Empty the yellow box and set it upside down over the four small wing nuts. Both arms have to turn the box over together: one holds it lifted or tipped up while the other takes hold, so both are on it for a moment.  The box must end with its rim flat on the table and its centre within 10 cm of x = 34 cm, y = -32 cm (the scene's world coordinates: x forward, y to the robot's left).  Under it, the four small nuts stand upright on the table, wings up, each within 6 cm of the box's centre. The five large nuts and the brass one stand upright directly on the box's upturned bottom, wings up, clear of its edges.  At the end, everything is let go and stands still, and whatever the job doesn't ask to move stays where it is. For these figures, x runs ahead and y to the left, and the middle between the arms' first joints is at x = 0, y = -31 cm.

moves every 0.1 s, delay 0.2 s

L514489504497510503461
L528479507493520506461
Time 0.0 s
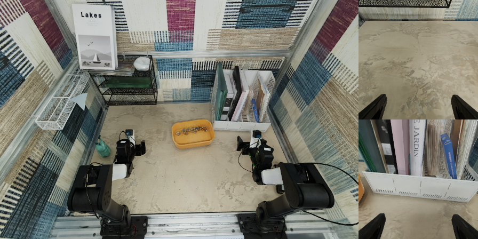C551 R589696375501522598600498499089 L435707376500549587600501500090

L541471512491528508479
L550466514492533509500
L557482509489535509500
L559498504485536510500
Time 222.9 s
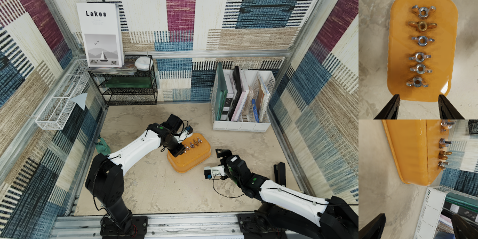C551 R545700346470554579481416551088 L495690354531592525560501420055

L485479502506487493500
L494491508503492497500
L495497508502494499500
L495498507502495499500
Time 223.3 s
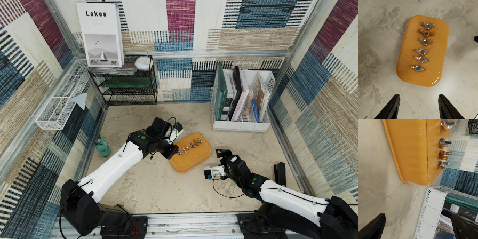C551 R545700346470554579481416551088 L490678349538585537570500429055

L495497507502495500500
L495497506502496500500
L497496505502498500500
L498497503
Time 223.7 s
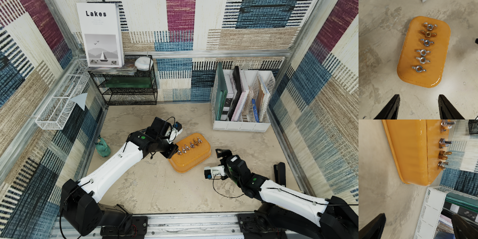C551 R545700346470554579481416551088 L489679350537584539573499431055

L500497502
L501497500
L501498500
L501498500
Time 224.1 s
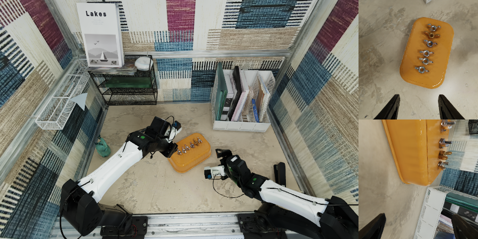C551 R545700346470554579481416551088 L489678351537584540573500432055

L501498500
L501498500
L501498500
L500498500
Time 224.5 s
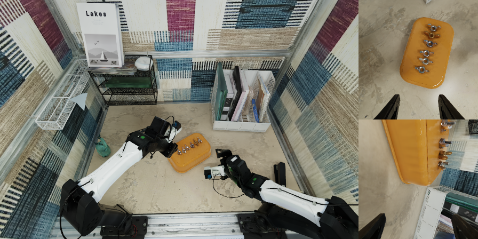C551 R545700346470554579481416551088 L489678351537584540573500432055

L500498500
L500498500
L500498500
hold
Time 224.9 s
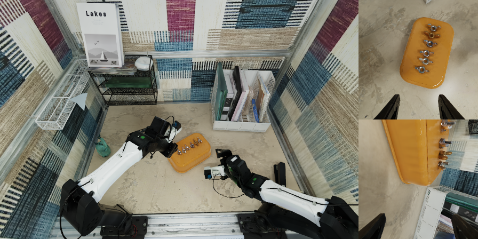C551 R545700346470554579481416551088 L489678351537584540573500432055

hold
hold
hold
hold
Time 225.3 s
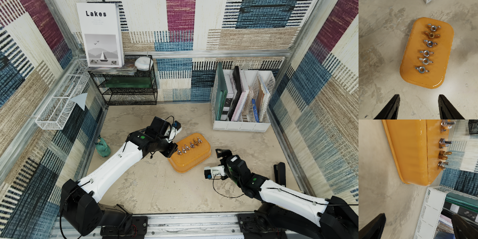C551 R545700346470554579481416551088 L489678351537584540573500432055

done
